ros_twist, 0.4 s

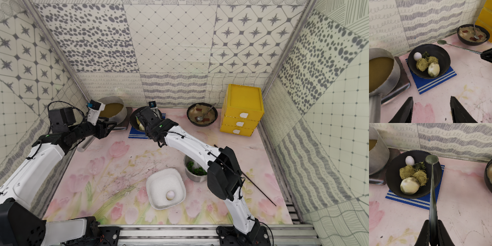R 436 75 196, 74 16 -66, 20 -98 -1, 11. L 405 274 252, 75 -45 -48, -51 -86 2, 50. Camera -46 -58 800, 63 -1 -78, 0 -100 1

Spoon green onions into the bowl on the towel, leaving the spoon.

right_twist: {linear: {x: 0.050, y: 0.044, z: -0.053}, angular: {x: 0.00, y: 0.00, z: 0.00}}
right_gripper: {position: 0.007}
left_twist: {linear: {x: 0.000, y: 0.000, z: 0.000}, angular: {x: 0.00, y: 0.00, z: 0.00}}
left_gripper: {position: 0.050}
